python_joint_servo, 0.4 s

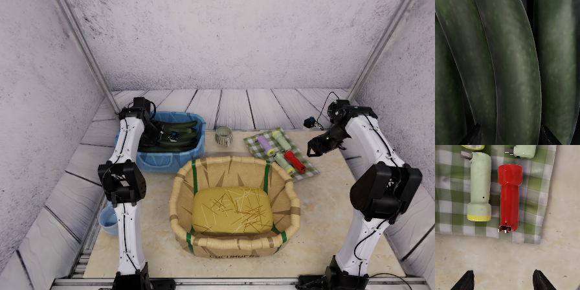R joints -8 117 116 -77 -10 -33, 437 -346 175, 23 11 -97, 42 -91 -1, 48. L joints 4 142 144 -70 9 103, 559 314 138, 39 -13 -91, -90 16 -41, 46. Camera -70 61 803, 66 -1 -75, -3 -100 -1
right.servo_j([-0.140, 2.046, 2.018, -1.352, -0.171, -0.581])
right.gripper.move(0.048)
left.servo_j([0.064, 2.471, 2.514, -1.226, 0.149, 1.800])
left.gripper.move(0.046)

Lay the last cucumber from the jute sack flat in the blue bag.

left.servo_j([0.064, 2.478, 2.531, -1.242, 0.144, 1.800])
left.gripper.move(0.044)
